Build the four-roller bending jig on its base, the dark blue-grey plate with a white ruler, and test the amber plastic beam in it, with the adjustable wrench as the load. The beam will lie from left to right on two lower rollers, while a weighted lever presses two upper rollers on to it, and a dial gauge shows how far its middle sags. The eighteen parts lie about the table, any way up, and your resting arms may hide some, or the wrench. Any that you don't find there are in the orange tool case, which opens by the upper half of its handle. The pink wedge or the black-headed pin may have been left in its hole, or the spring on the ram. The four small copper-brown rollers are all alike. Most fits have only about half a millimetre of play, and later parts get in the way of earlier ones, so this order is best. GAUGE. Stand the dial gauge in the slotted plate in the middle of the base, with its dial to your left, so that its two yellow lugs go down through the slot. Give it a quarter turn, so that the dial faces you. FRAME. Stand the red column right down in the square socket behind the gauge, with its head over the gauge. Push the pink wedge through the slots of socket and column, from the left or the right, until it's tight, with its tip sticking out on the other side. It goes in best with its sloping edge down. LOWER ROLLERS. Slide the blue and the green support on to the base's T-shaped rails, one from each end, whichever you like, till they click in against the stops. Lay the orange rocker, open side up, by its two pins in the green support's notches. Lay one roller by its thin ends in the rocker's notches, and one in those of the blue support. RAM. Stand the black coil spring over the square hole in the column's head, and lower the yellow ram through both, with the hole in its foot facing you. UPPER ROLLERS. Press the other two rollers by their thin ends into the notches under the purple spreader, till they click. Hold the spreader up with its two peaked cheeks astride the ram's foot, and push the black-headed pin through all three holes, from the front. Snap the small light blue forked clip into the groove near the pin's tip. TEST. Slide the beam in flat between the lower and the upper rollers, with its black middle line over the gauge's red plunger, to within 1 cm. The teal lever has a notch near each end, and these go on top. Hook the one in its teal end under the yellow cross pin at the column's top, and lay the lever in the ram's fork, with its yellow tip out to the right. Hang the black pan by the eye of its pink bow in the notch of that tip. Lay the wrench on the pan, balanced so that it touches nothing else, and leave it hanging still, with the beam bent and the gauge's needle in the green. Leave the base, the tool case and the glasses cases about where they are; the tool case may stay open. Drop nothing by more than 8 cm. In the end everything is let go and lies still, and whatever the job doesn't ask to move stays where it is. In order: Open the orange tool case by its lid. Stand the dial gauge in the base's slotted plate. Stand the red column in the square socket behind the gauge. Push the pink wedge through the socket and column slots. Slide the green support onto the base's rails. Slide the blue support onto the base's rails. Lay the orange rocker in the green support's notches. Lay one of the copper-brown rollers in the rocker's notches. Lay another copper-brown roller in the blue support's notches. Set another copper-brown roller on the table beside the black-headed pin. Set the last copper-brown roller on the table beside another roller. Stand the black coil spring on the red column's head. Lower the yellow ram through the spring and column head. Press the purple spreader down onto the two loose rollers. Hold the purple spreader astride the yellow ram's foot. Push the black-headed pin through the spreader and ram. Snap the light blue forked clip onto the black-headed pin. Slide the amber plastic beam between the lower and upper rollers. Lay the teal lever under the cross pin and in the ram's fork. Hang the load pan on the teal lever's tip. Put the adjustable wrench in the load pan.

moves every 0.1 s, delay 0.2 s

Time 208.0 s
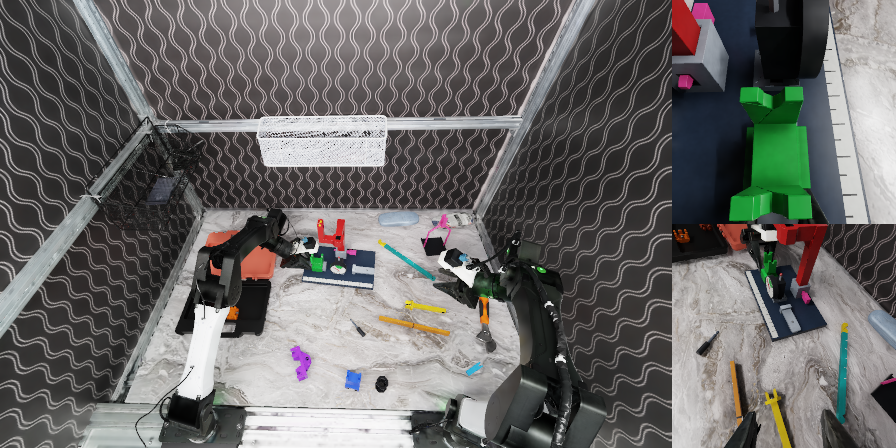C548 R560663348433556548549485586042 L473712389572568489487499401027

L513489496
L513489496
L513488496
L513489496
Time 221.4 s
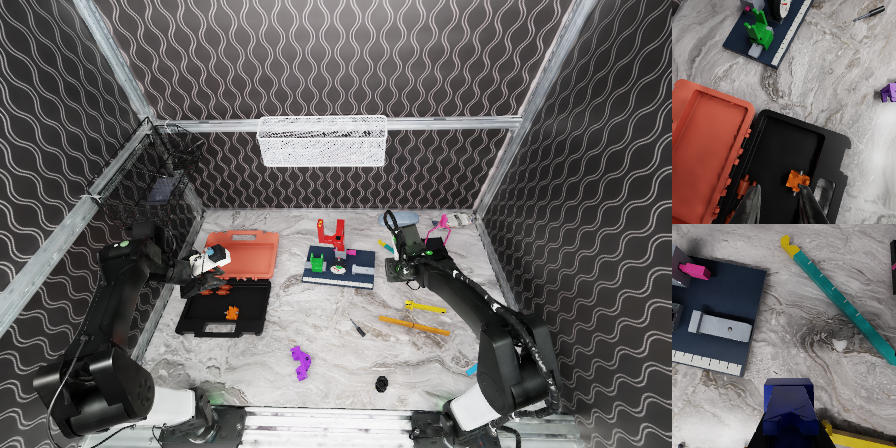C548 R541690371496587550600501506022 L422664349555577532535514407027

R491518533508513501490
R495507525508510501490
R496503523508509500490
R496502523507509500490
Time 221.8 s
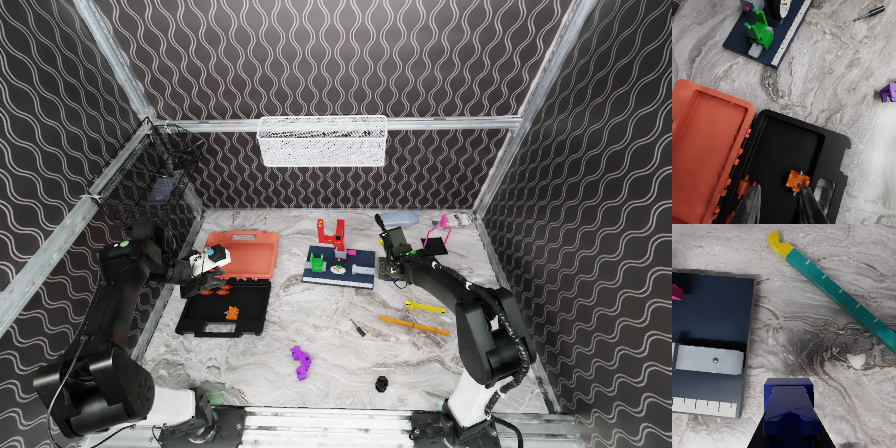C548 R539700377501587550600501496022 L422664349555577532535514407027

R495505522506508500490
R497504517505507500490
R498503514505506499490
R496499514505505499490
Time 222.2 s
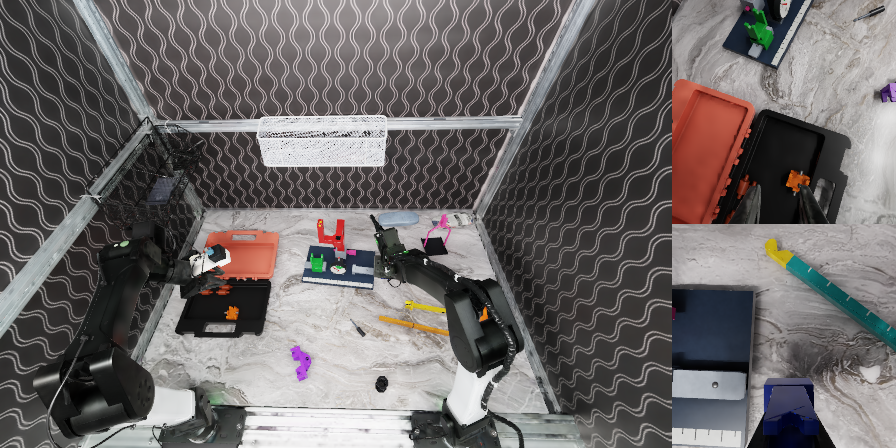C548 R537703380503586551600502491022 L422664349555577532535514407027

R495500514505504499490
R495501513504504499490
R497501512504504499490
R496499511504503499490
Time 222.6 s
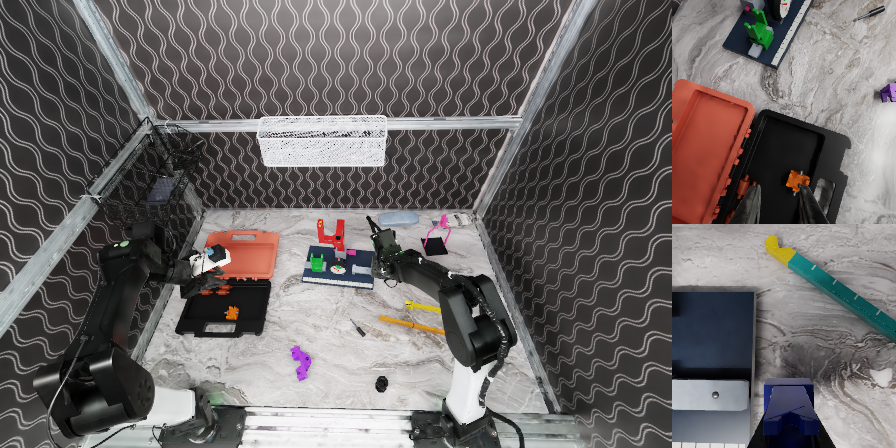C548 R536705381504586551599502489022 L422664349555577532535514407027

R494499510504502499490
R495497510504502499490
R497496510504502499490
R500495510505502499490
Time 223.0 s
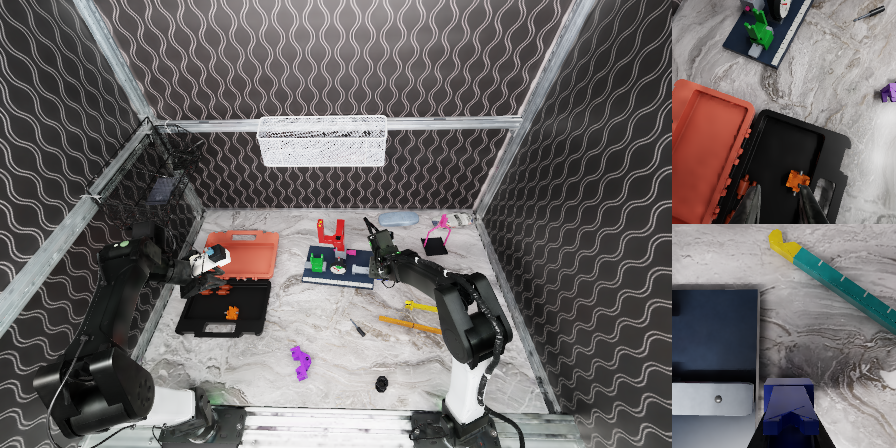C548 R534706381504586551599502489022 L422664349555577532535514407027

R501495510504503498490
R501496510504503498490
R501496509504502498490
R501497507503502499490
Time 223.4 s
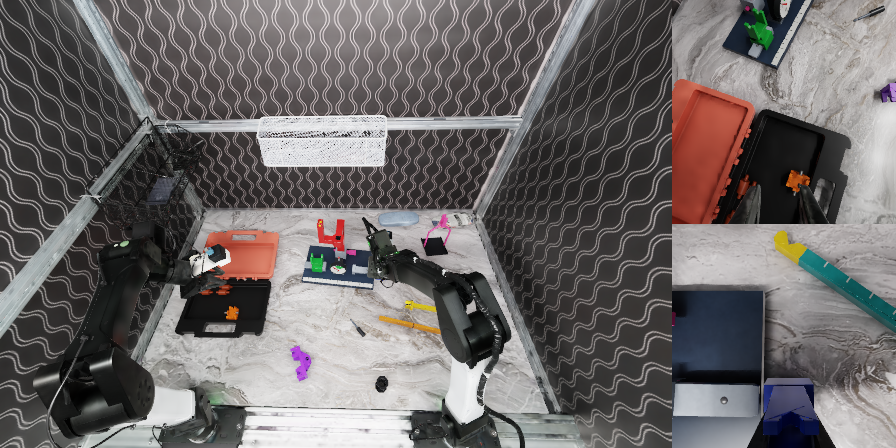C548 R534706382505586551599502488022 L422664349555577532535514407027

R501498504
R500499503
hold
hold
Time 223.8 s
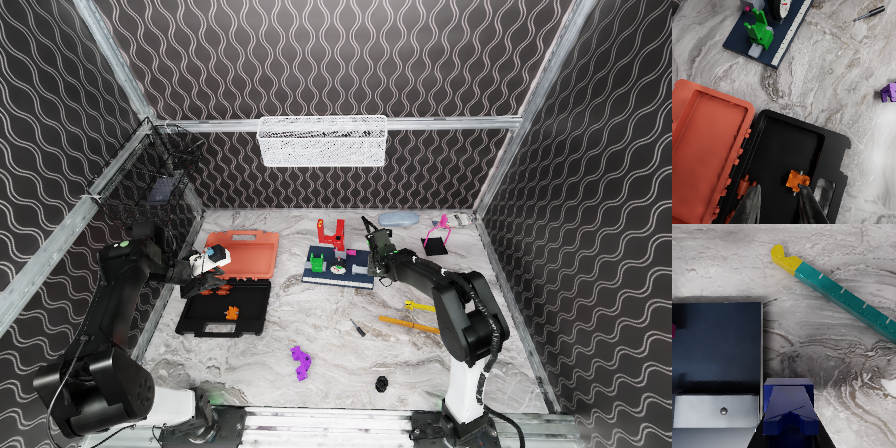C548 R534705384507584553599501487022 L422664349555577532535514407027

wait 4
R498501499
R497501499
R496502500500499500490
R496502500
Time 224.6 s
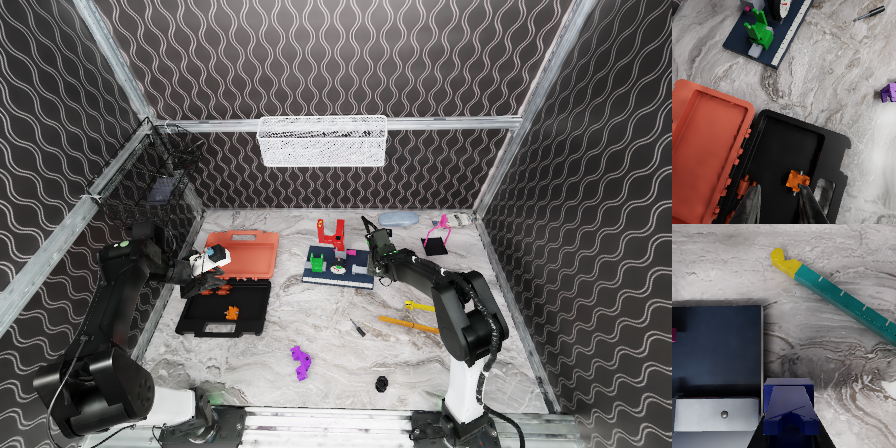C548 R534705384506584554599501487022 L422664349555577532535514407027

R497501501
R497500501
R497499501500499500490
R496499500
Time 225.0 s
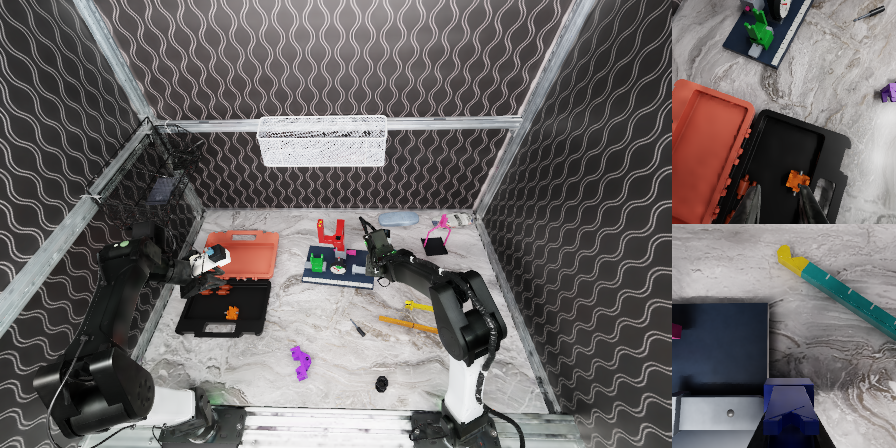C548 R533706384506584554599501487022 L422664349555577532535514407027

R495500500
R495500499
R495500499
R495500499
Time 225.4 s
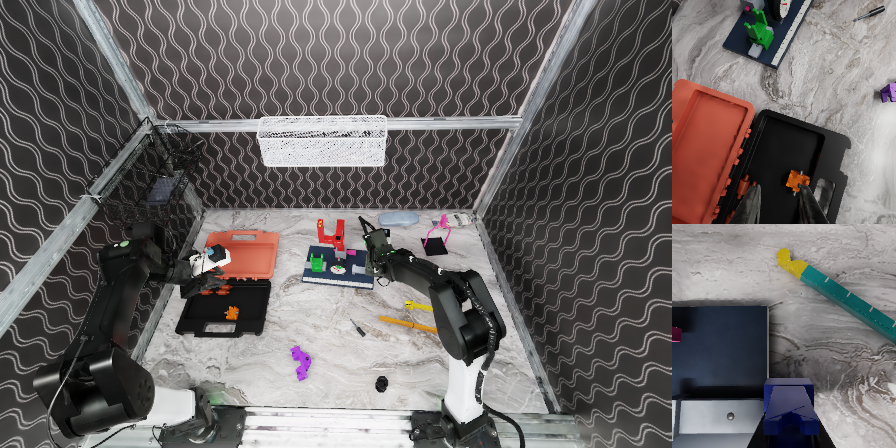C548 R533706385507584554599500487022 L422664349555577532535514407027

R495500499
R495500499
R495500499
R495500499
R496500499
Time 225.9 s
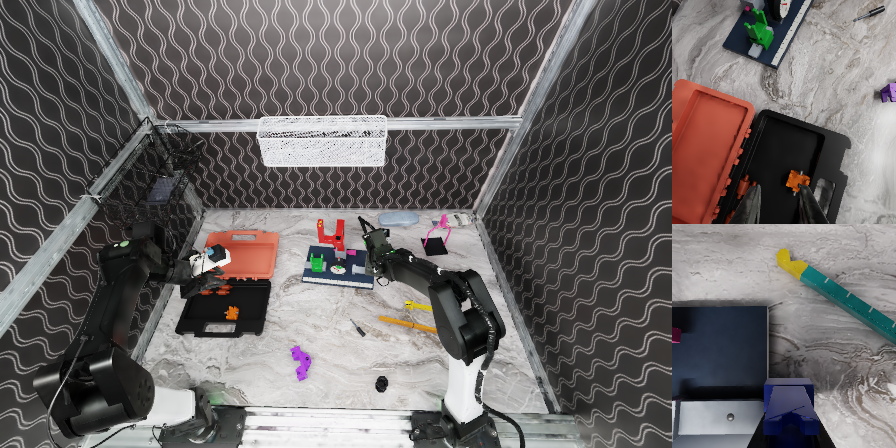C548 R533706384508584554599499487022 L422664349555577532535514407027

R496500499
R497500499
R497500499
R497500499
R497500499
R497500499
R497500499
R497500499
R497500499
R497500499
R497500499
R498500499
R498500499
R497500499
R498500499
R498500499
R513500500500502496490
R528500500500506492490
R529501500500506491490
R524500499500505493490
R520499498501504494490
R518498498501503495490
R516496498501503495490
R515496501501503496490
R515496503502503497490
R513497504501503497490
R511499506501503498490
R508501504500502498490
R505502503500501499490
R503502501
R501502499500500499490
R500500497500499500490
R498499496
R498497497501499501490
R499495498
R500497500
R500498502501500501490
R499499501
R498500501
R498500501
R499499501
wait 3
R501499501
R504499501
R508499500
R511499499501501501490
R514498499
R516496499
R516495499
R515495499500503498490
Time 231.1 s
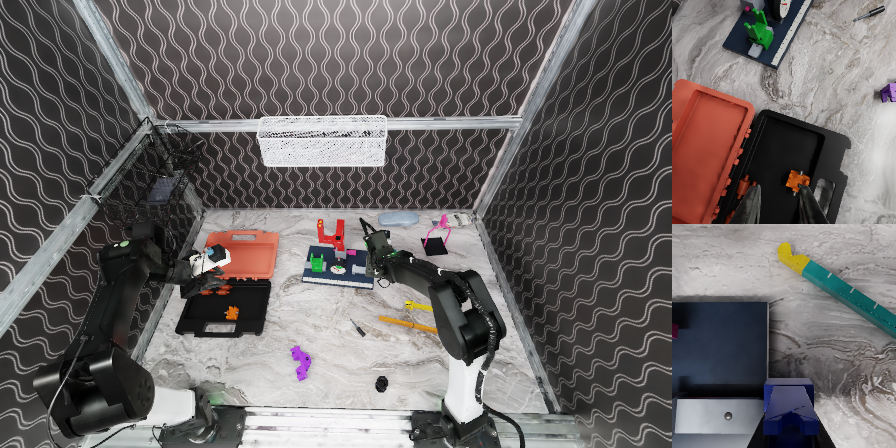C548 R533707384505584554599502488022 L422664349555577532535514407027

R513495499500503497490
R511495499500503497490
R510495499500503497490
R509495499500502497490
R508495499500502497490
R507495500500503497490
R507495500500502497490
R506495500500502497490
R506495500500502497490
R506495500500502497490
R506495500500502497490
R506495500500502497490
R506495500500502497490
R506495501501502497490
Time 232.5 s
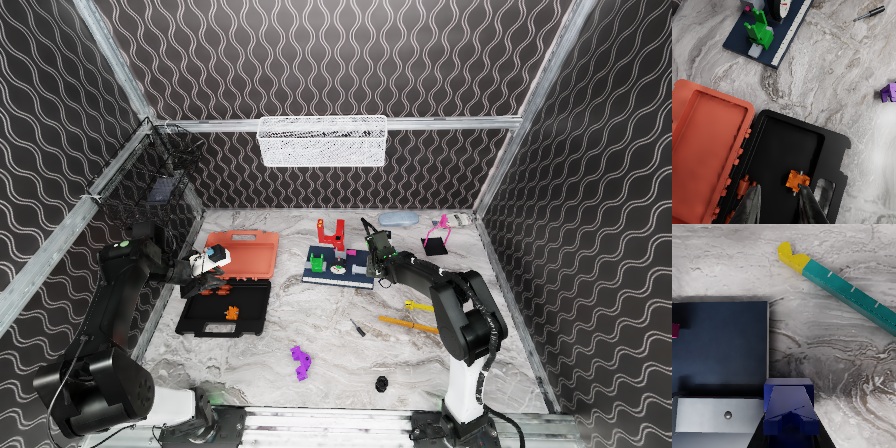C548 R533707384504584554599503488022 L422664349555577532535514407027

R506496502501502498490
R506496502
R506497502
R505497502
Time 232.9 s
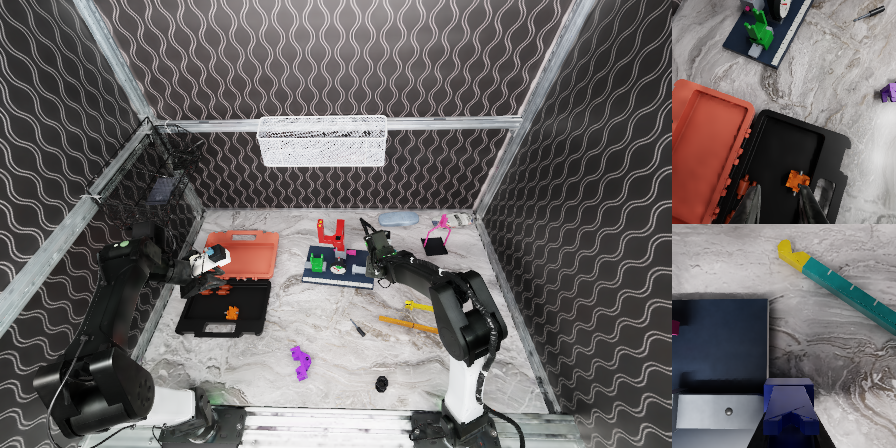C548 R533707383505584553599502488022 L422664349555577532535514407027

R505497502
R504497502
R504497502
R504497502
R504498502
R504499501
R504500501
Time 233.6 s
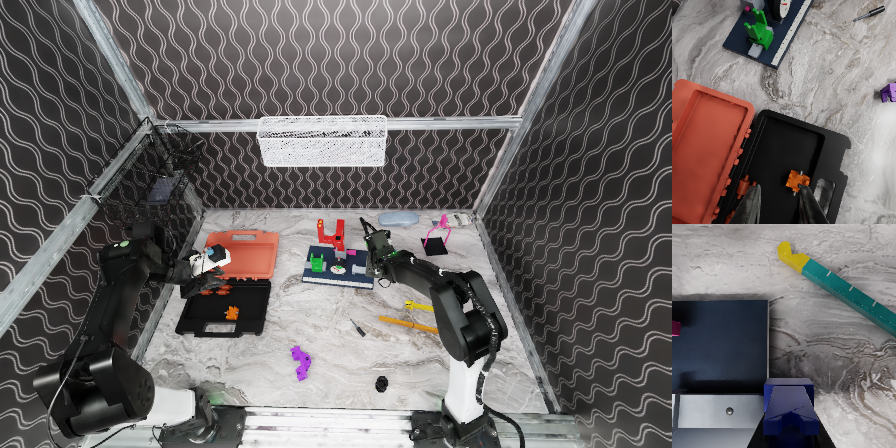C548 R533706384505584554599502488022 L422664349555577532535514407027

R503501501
R503501501
R503501500
R502501500
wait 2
R500502500
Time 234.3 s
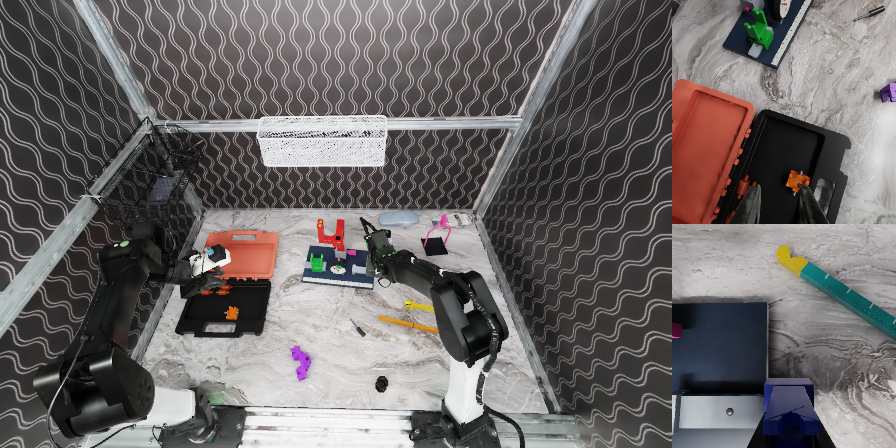C548 R533706384506584554599501487022 L422664349555577532535514407027

R498501500
R497501500
R497501501
R497501501
R496501501
R496503500499499500490
R497504499
R497505498
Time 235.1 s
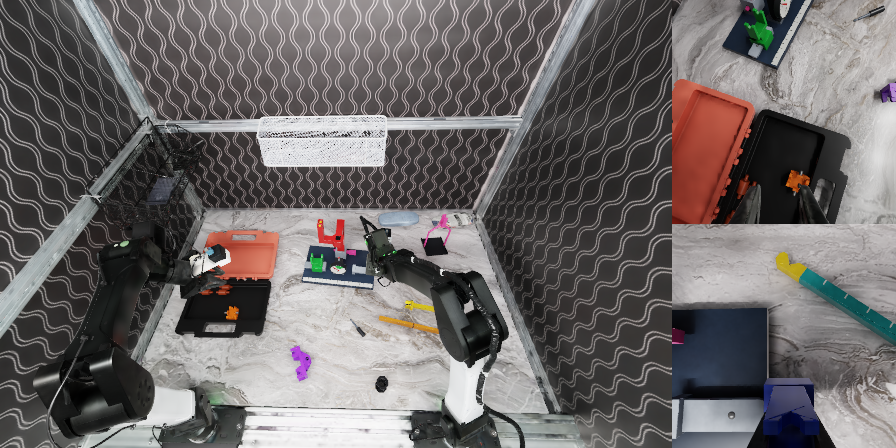C548 R533705385506583555599502486022 L422664349555577532535514407027

R497505498
R497505498
R497505498
R497505498
R497505498
R497505499
R497505499
R498504499
R498504499
R498504499
R498503499
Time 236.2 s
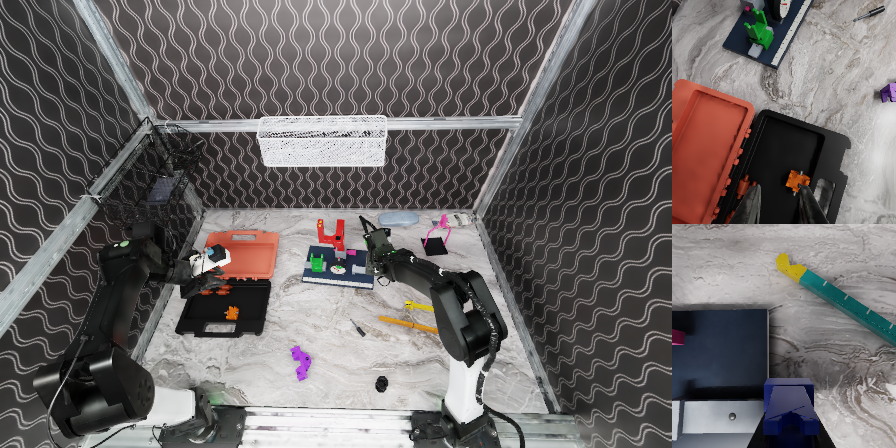C548 R533705385507583555599501486022 L422664349555577532535514407027

R498502499
R498501499
hold
hold
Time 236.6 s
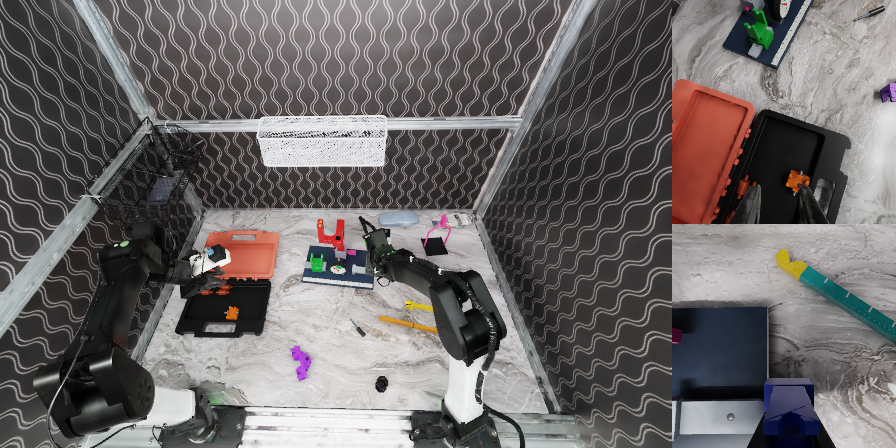C548 R533706385507583555599500486022 L422664349555577532535514407027

R496500500500499501490
R493499500501499502490
R492499500501499503490
R489499500501499503490
R487498501501499503490
R484498501501499503490
R483498501501499504490
R481498502501498504490
R478498502501498505490
R478498502500497505490
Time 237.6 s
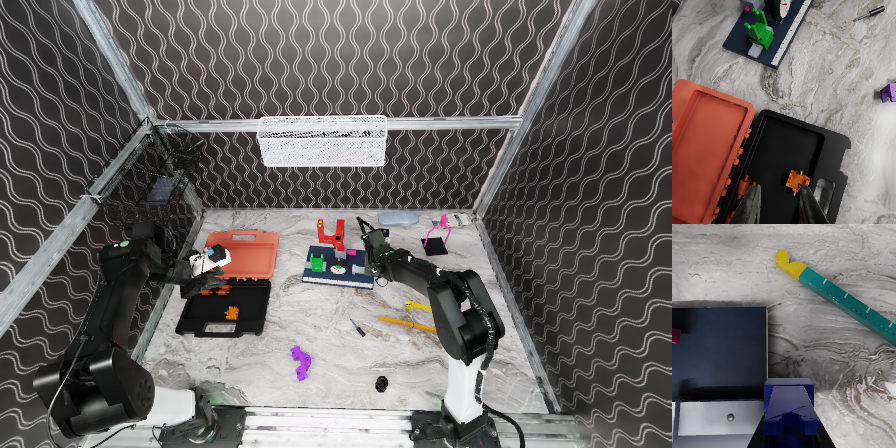C548 R533705384510583554599497486022 L422664349555577532535514407027

R500500500500500500490
R500500500500500500490
hold
hold
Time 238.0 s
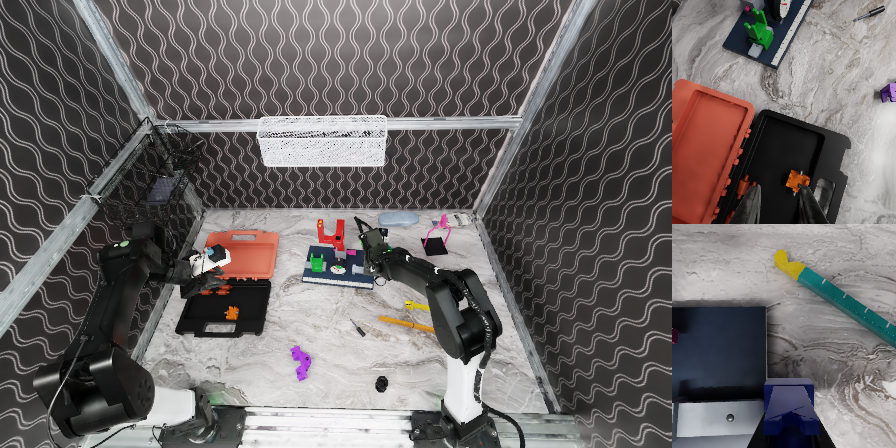C548 R533705385511584554599496486022 L422664349555577532535514407027

R500500500501499502490
R501499501501499504490
R503499501501499505490
R505500500501499506490
R504499500501499505490
R504497500501500503490
R504494501
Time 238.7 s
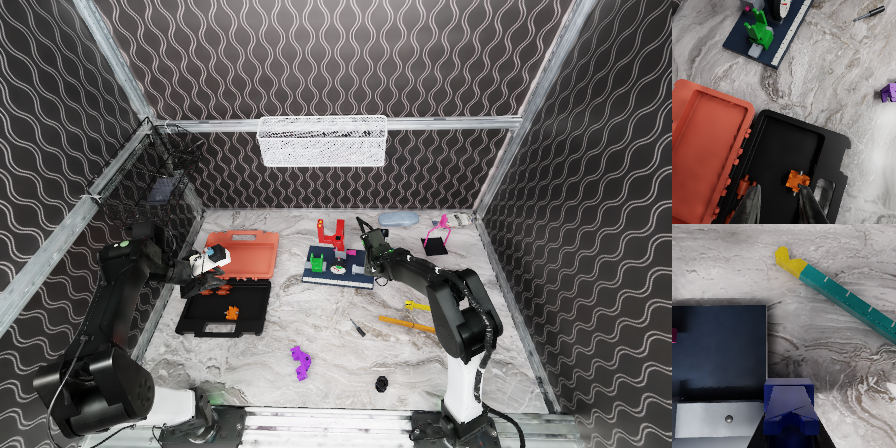C548 R533707384508584553599499487022 L422664349555577532535514407027

R504493501
R504493501
R504494501
R503493501
R503493501
R503494500
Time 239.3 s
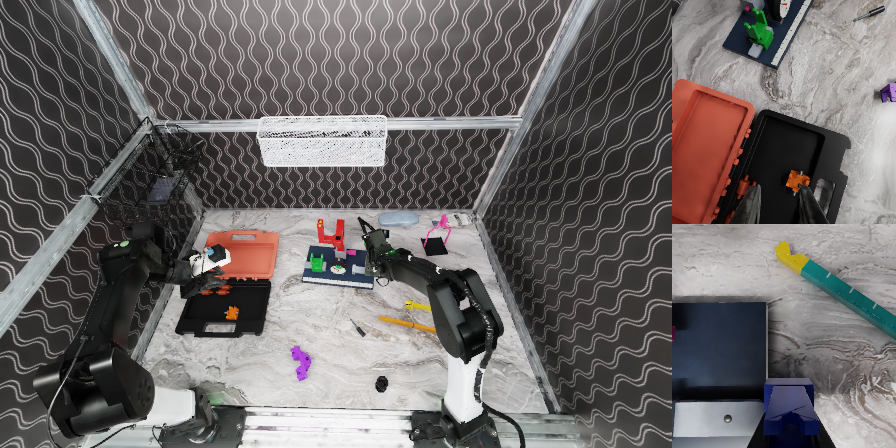C548 R533707384507585553599500487022 L422664349555577532535514407027

R503495501
R502497501
R502499501
R502500501
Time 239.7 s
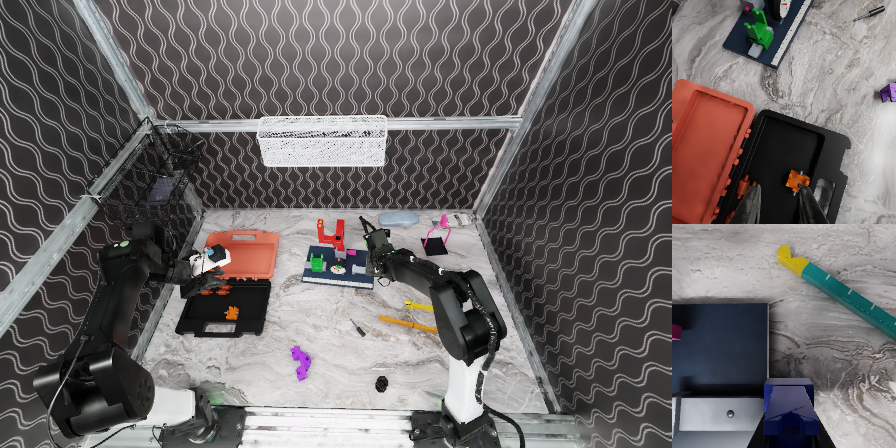C548 R533706384506584554599501487022 L422664349555577532535514407027

R502500501
hold
R500500501
R498500501
R496499501
R493499501501501500490
R490499502
R488498502501500501490
R487499502
R484499503
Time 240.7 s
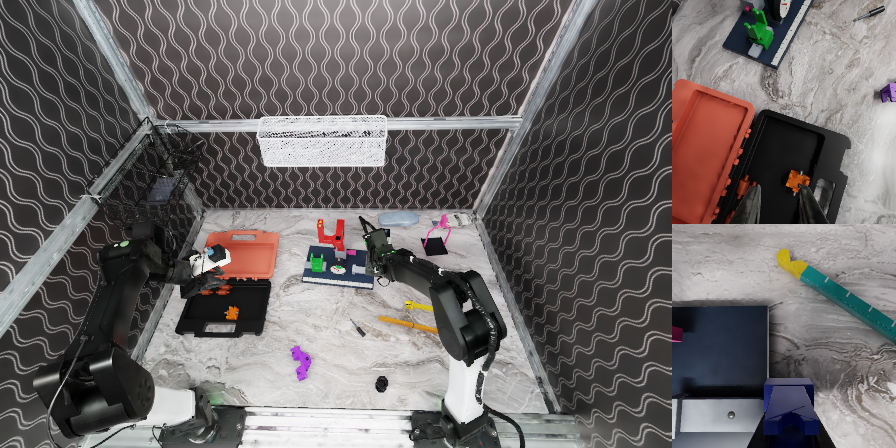C548 R533705384507584554599500487022 L422664349555577532535514407027

R482499503501499503490
R479499504501498503490
R478499504500497503490
R476499505500497504490
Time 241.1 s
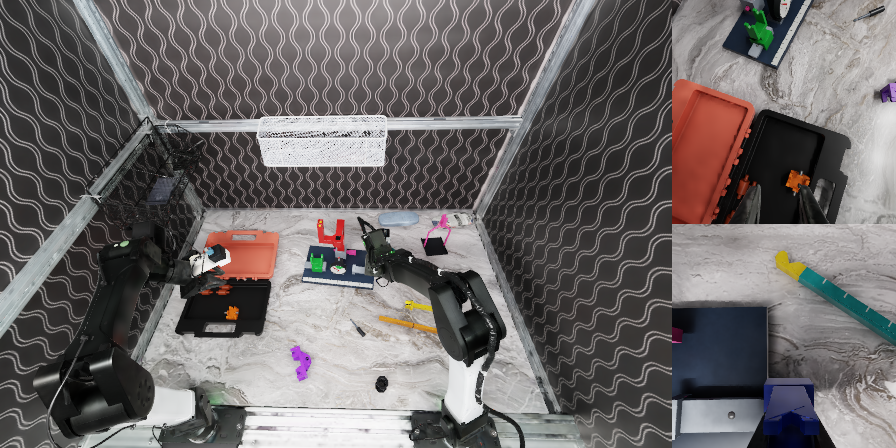C548 R533705384509583555599499486022 L422664349555577532535514407027

R473500505500496505490
R473502504500496506490
R474503505500496506490
R474503505500496506490
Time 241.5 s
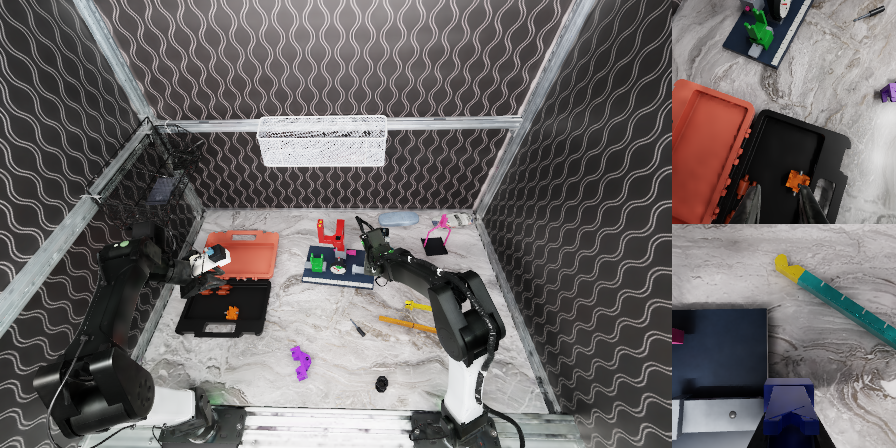C548 R533704384510583555599497486022 L422664349555577532535514407027

R474503504500496506490
R474503504500496506490
R474502505500496506490
R500500500500500500490
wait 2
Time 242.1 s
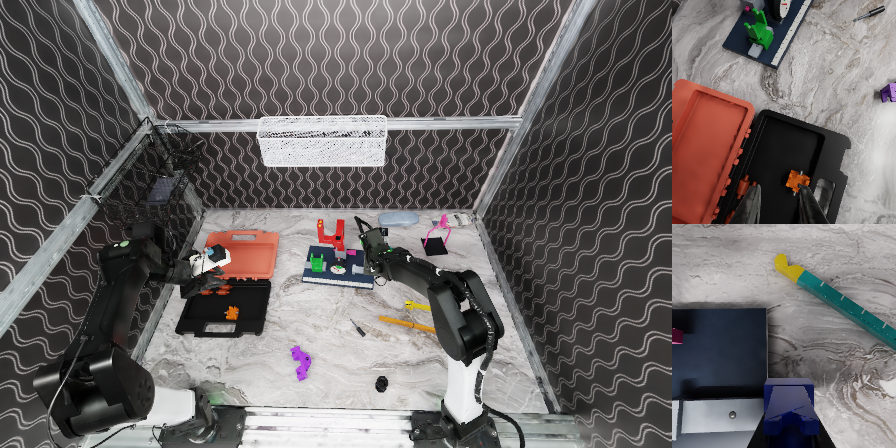C548 R533704384511583554599496486022 L422664349555577532535514407027

hold
R501500500
R504500501
R505501500500499502490
R507502500
R507503499499499503490
R508504497499499503490
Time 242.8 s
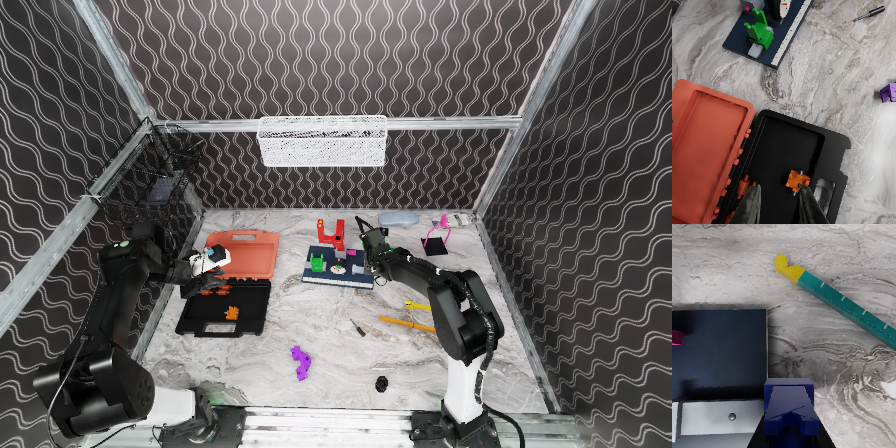C548 R533705385510583555599498486022 L422664349555577532535514407027

R507503497
R507502496
R506501496
R506500496
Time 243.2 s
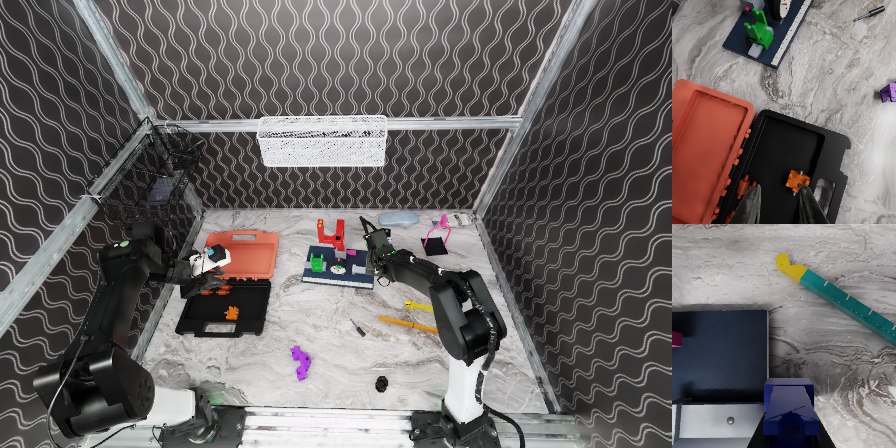C548 R533706385506583555599501486022 L422664349555577532535514407027

R507500496
R507500496
R506500496
R505500497
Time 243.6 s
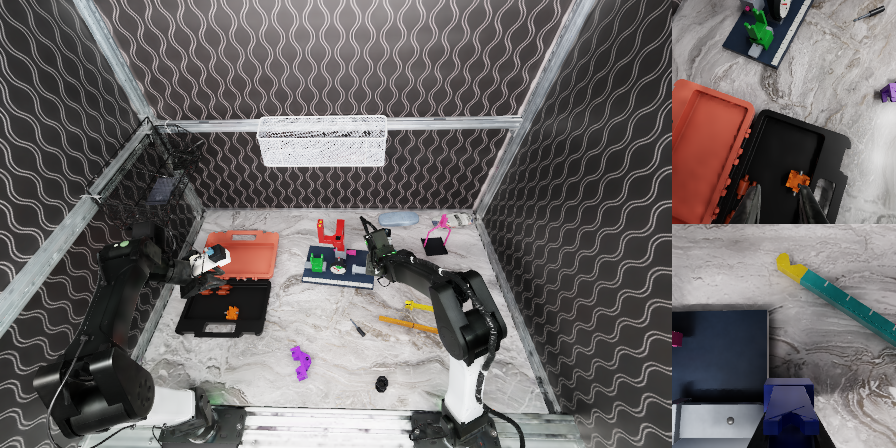C548 R533706385505583555599502487022 L422664349555577532535514407027

R504501497
R504502497
R503502497
R503503497
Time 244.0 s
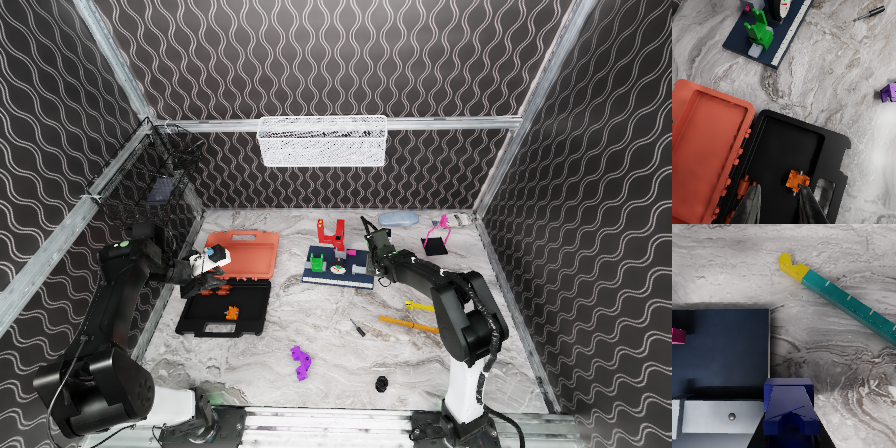C548 R533705385505583555599502488022 L422664349555577532535514407027

R503502498
R503502498
R502501499
R502501500
hold
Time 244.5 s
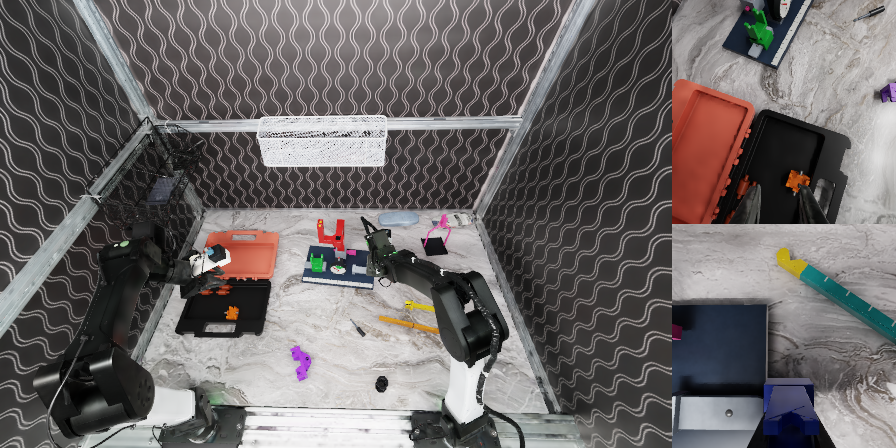C548 R533706384505584554599501488022 L422664349555577532535514407027

hold
R502501499497501499490
R504502496494501499490
R502500498493501499490
R498496503494501500490
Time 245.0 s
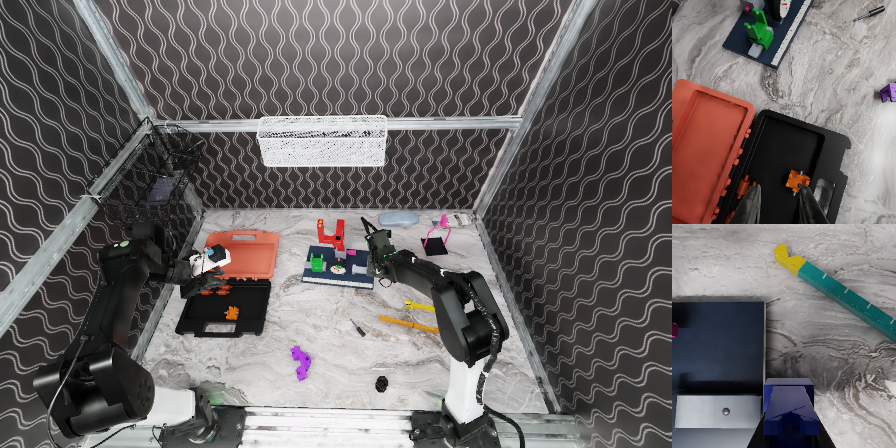C548 R534706383507585552599500488022 L422664349555577532535514407027

R495496505496501501490
R495502503497501501490
R497509499496500501490
R497510499496500501490
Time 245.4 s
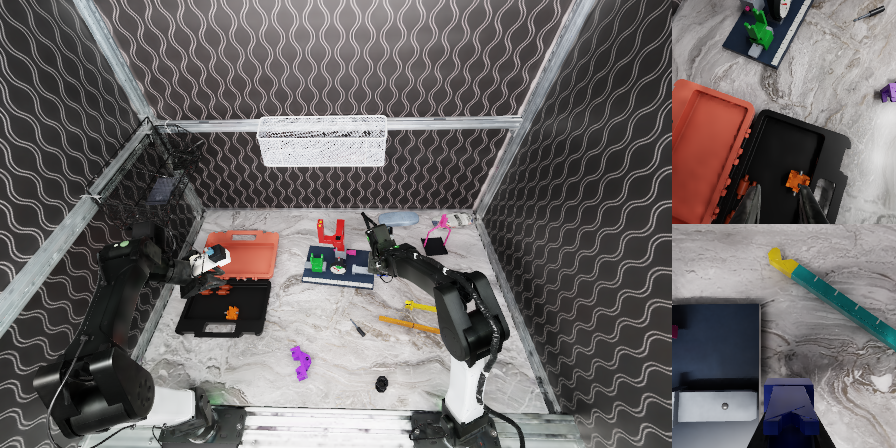C548 R535703383508586550599499487022 L422664349555577532535514407027

R496510501497500501490
R496509501497501502490
R496508502
R496504502
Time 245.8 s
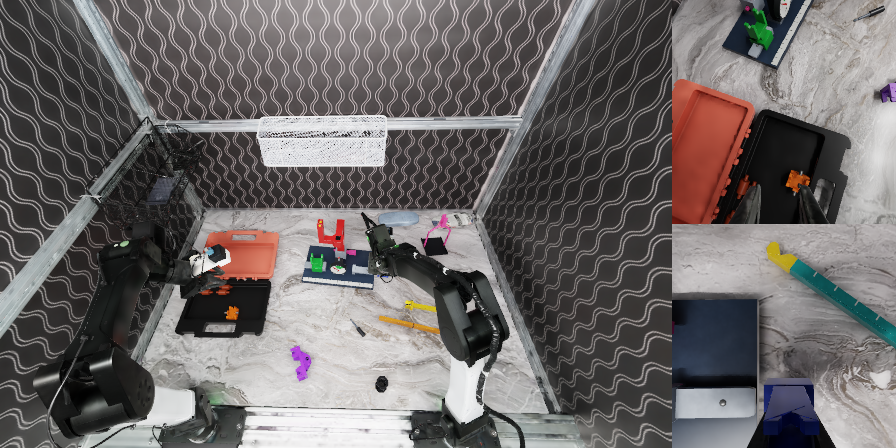C548 R535704383508587548599498487022 L422664349555577532535514407027

R498501502
R499499502
hold
hold
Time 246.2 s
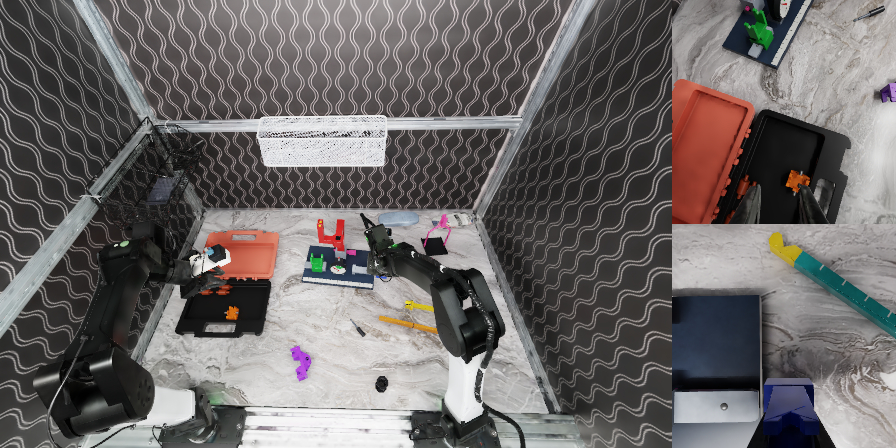C548 R534705383507588547599500486022 L422664349555577532535514407027

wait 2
R499501500501499499490
R496501499
R495501499
R495501500501498499490
R495500500
R494500501
R493500501
R492499501
R492498501
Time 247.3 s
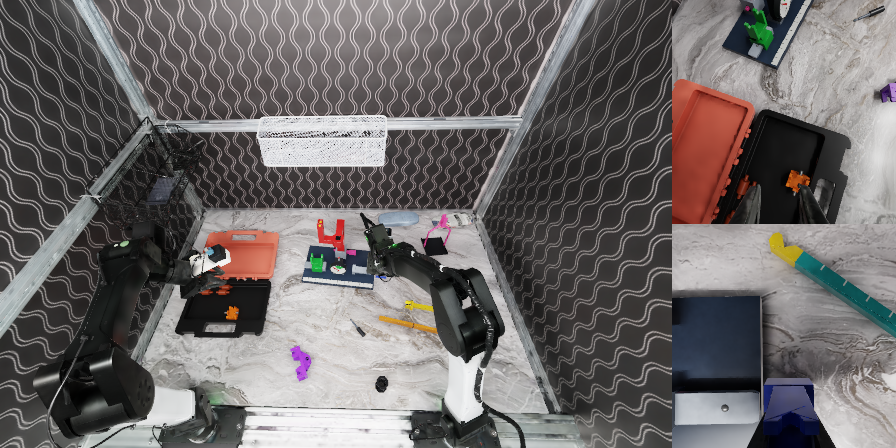C548 R534706383507588547599500486022 L422664349555577532535514407027

R492498501502498500490
R494498500
R495499500
R495499500
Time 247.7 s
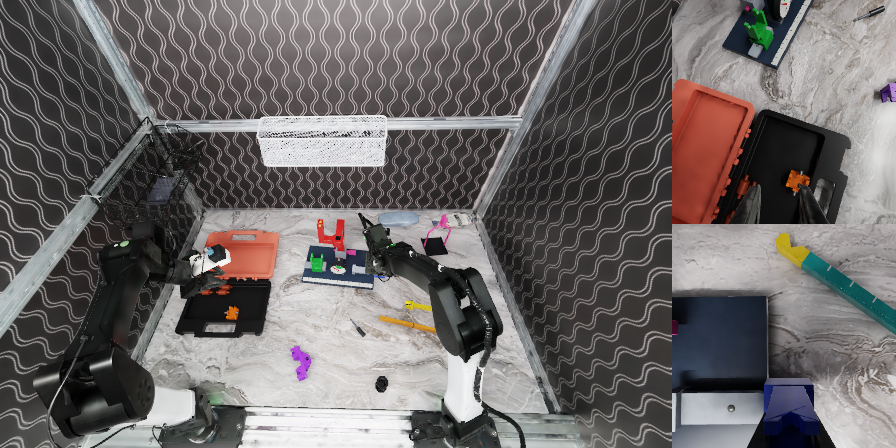C548 R533706384506588547599500487022 L422664349555577532535514407027

R495499500
R495499500
R496499500
R496499500
R496500500
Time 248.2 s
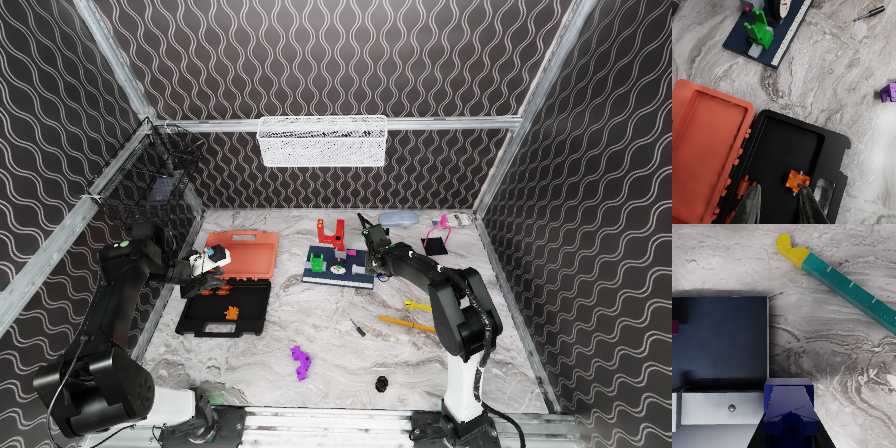C548 R532705383507588548599499487022 L422664349555577532535514407027

R497500500
R497500500
hold
hold
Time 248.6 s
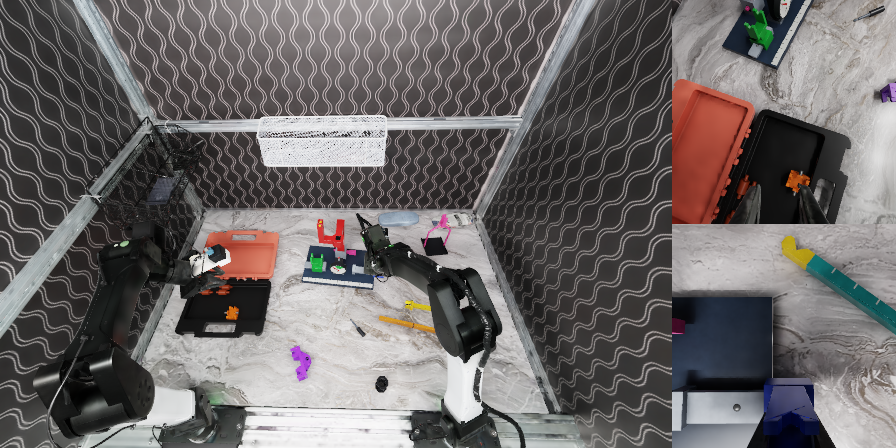C548 R531705384506587548599500488022 L422664349555577532535514407027

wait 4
R499499501
R496499502500500501490
R493498502
R491498503501499502490
R488497503
R487497503501499503490
R484497504501499503490
R482497504501500503490
R486497504
R487497504
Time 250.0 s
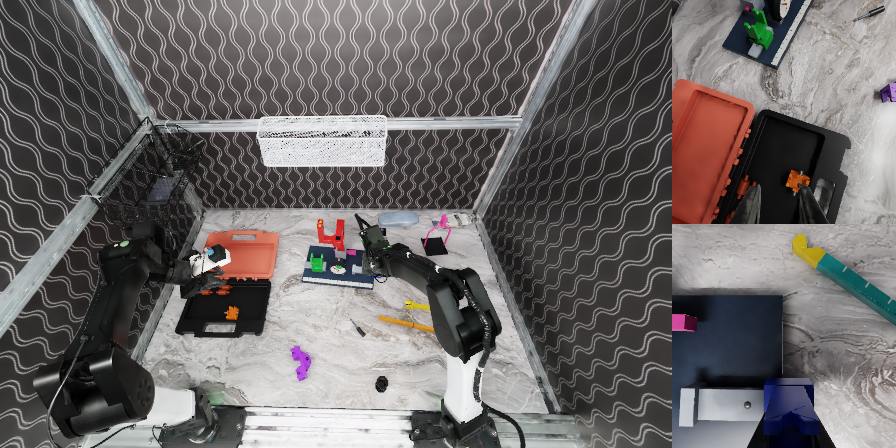C548 R529705384504587549599501489022 L422664349555577532535514407027

R485497505
R485497504
R487497504
R489497504
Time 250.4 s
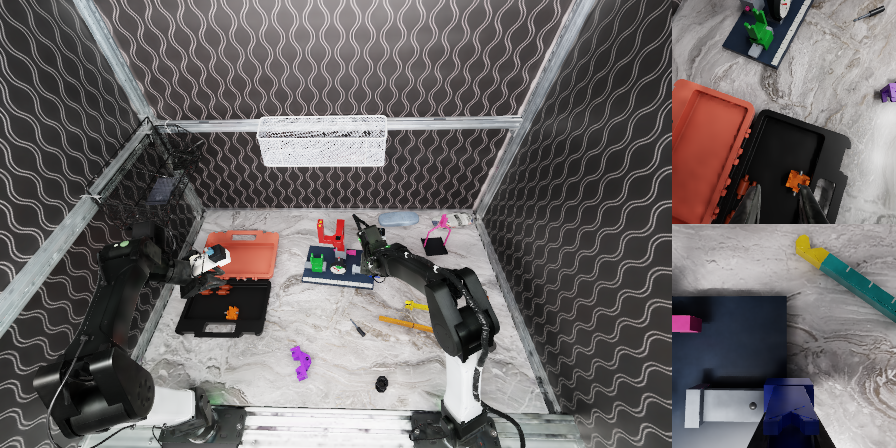C548 R528705384505587549599501488022 L422664349555577532535514407027

R490497504
R490497504
R490497504
R491497504
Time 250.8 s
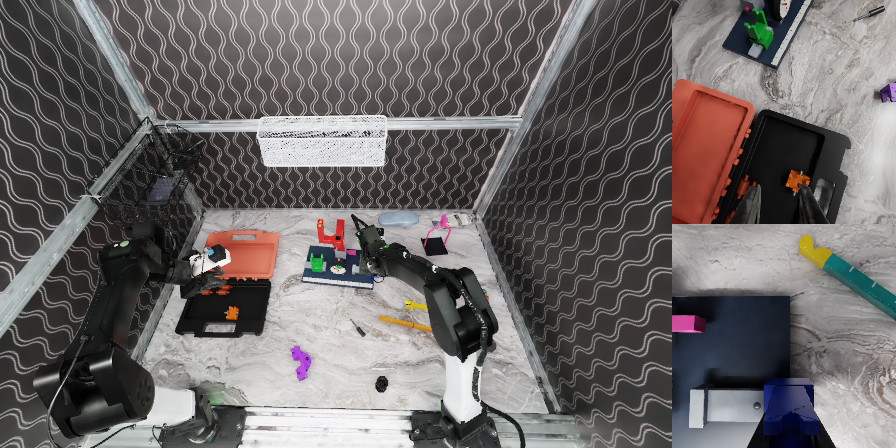C548 R527705384505587549599501488022 L422664349555577532535514407027

R495497503
R497497503
R499497503
R499497503
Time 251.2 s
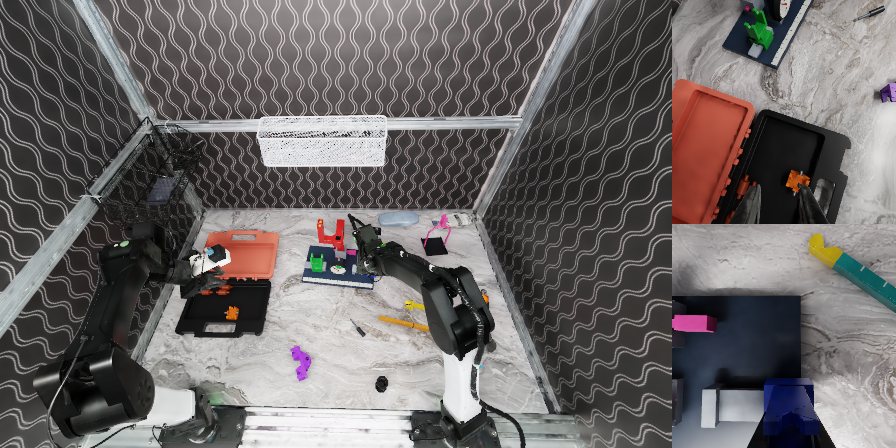C548 R525705384504587548599502488022 L422664349555577532535514407027

R499498502
R499498502
R499498502
R499498502
R499498502
R499498502
R499498502
R499498502
R499498502
R499498502
R499498502
R499498502
R499498502
R499498502
R500500501
R500501500500500500490
R500501500500500500531
R501501500500500500531
R501501499500500500526
R509509490495501497500
R513514484492501495500
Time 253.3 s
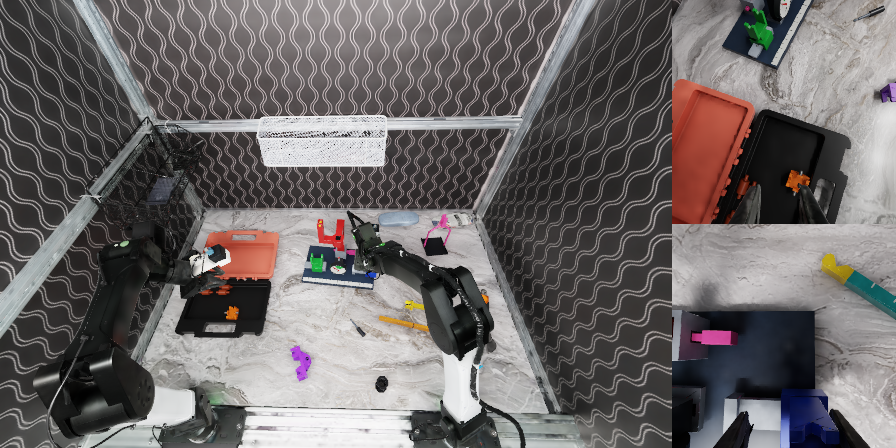C548 R522702388499584554599507490052 L422664349555577532535514407027

R513514484492501495500
R513514485492501495500
R514512484492501495500
R513508484492501495500
R512500485493500495500
